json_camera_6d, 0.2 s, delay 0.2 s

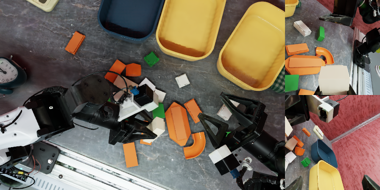R 153 29 555, -78 -62 8, 34 -52 -78, 81. L 19 79 604, 87 33 36, -2 75 -66, 31. Camera 743, 2 -15 -99
{"right": {"position": [0.153, 0.029, 0.555], "rotation": [-0.530, 0.584, -0.614, 0.336, -0.521, -0.785], "gripper": 0.081}, "left": {"position": [0.019, 0.079, 0.604], "rotation": [0.487, -0.568, -0.663, -0.019, 0.752, -0.658], "gripper": 0.031}}

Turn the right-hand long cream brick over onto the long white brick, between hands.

{"right": {"position": [0.065, 0.066, 0.546], "rotation": [-0.310, 0.717, -0.625, 0.201, -0.593, -0.780], "gripper": 0.082}, "left": {"position": [0.014, 0.046, 0.546], "rotation": [0.196, -0.589, -0.784, -0.318, 0.718, -0.619], "gripper": 0.000}}
